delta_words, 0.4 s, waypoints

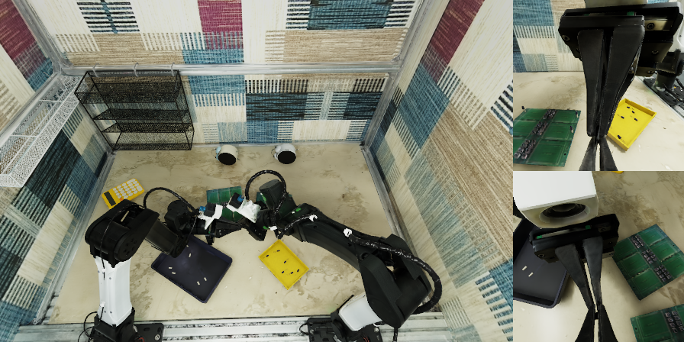R -52 745 402, -72 65 23, 31 1 95, 4. L -67 771 404, 100 0 -5, -5 -1 -100, 3. Camera 884, 0 77 63, 100 1 0

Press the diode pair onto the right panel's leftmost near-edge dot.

R right 5 away 1 cw 2 close 4 L left 5 down 3 open 27
